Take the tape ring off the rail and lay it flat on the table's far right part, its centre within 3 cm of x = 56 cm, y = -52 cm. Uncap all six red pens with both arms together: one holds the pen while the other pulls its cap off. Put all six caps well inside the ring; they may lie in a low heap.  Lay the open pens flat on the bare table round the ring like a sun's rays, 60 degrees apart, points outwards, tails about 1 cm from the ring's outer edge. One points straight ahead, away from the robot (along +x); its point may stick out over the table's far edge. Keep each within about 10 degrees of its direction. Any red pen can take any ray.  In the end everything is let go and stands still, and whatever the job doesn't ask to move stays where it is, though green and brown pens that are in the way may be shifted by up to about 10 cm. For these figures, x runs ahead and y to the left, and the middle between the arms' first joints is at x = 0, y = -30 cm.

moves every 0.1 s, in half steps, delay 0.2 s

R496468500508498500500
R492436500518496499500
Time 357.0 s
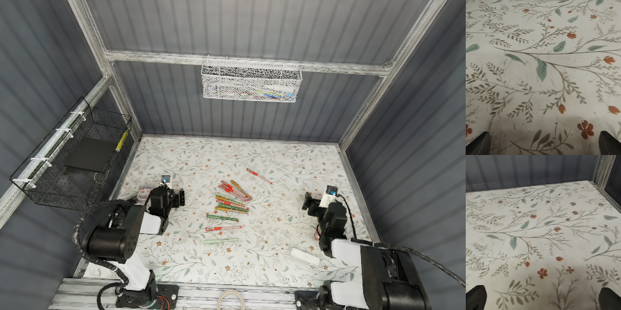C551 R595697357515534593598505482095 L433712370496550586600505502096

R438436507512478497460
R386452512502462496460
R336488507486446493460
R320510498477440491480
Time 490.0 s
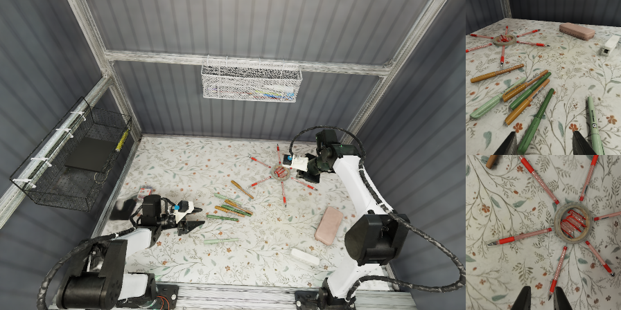C551 R571674366473590533531475592021 L474694331593525526527500404050

R575518376506610530500
R569536374508610532500
R556556385512604529500
R550566397514600529500
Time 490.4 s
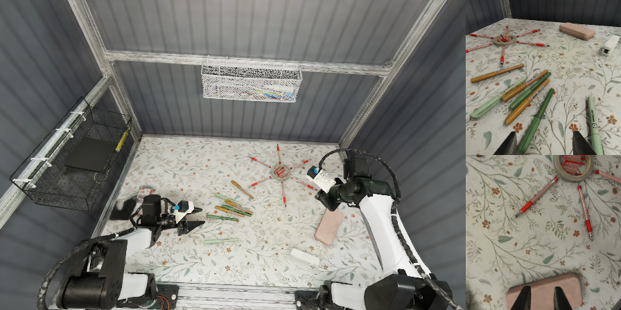C551 R585675341482588543577485561021 L474694331593525526527500404050

R530564418511574521500
R516556433505552518500
R508530469505528510500
R508516494504516504500
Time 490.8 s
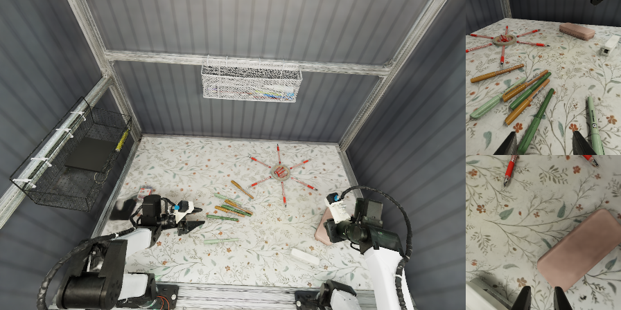C551 R590686320492586551598497520021 L474694331593525526527500404050

R506506506504508502500
R504508508
R504506508
R504506508
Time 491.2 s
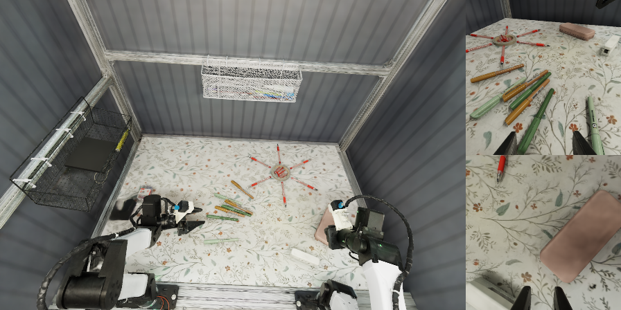C551 R591687316494585552599500511021 L474694331593525526527500404050

R505504510
R505500510
R504498508
R502498506
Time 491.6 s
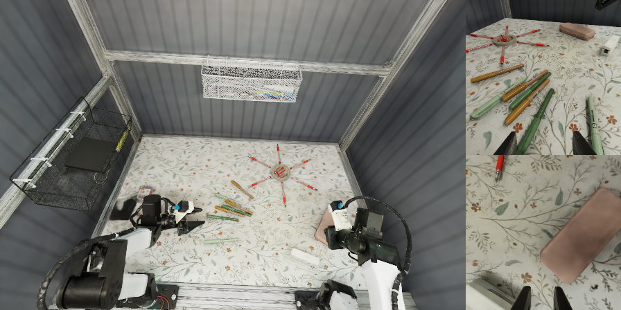C551 R591689316494585552599501510021 L474694331593525526527500404050

R502498502
hold
hold
hold
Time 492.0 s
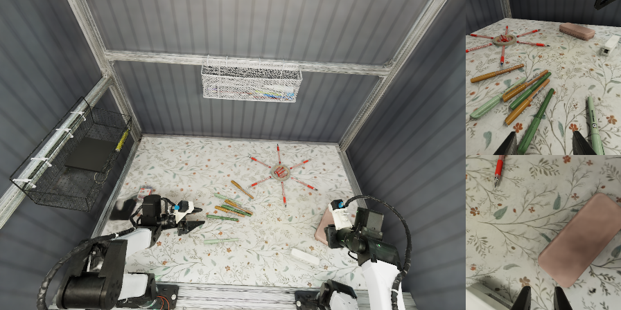C551 R591688317494584554599500510021 L474694331593525526527500404050

hold
hold
hold
hold
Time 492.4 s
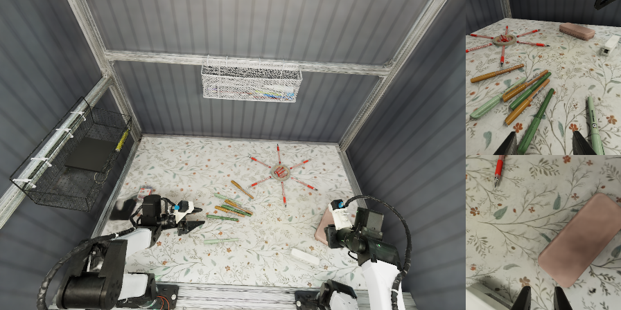C551 R591688317494584554599500510021 L474694331593525526527500404050

hold
hold
hold
hold
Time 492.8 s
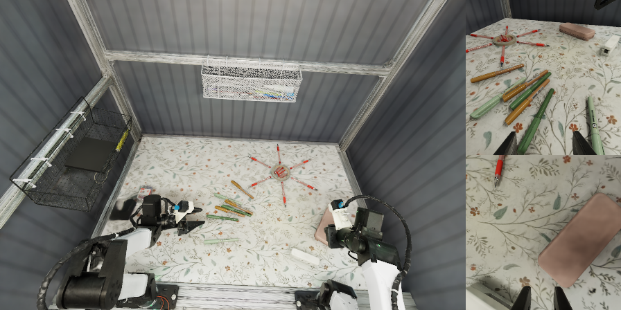C551 R591688317494584554599500510021 L474694331593525526527500404050

hold
hold
hold
hold
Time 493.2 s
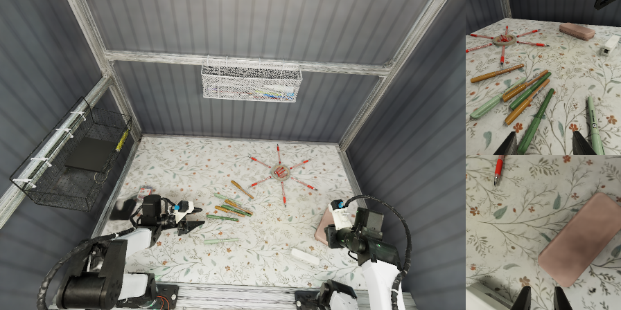C551 R591688317494584554599500510021 L474694331593525526527500404050

done
